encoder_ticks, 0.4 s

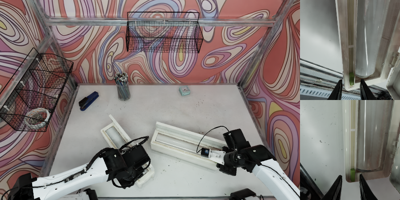R joints 14 52 40 -62 -3 -58, 167 -252 98, 25 13 -96, 93 -31 20, 29. L joints -60 65 46 -59 -1 -98, 109 120 96, 12 -18 -98, 61 -76 22, 28. Camera -114 56 880, 64 0 -77, 0 -100 0
2213,2639,2503,1338,2015,1392,29,1364,2788,2575,1379,2036,933,28

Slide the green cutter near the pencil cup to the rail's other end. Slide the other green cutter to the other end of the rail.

2212,2620,2491,1351,2027,1394,28,1366,2789,2576,1380,2028,933,28
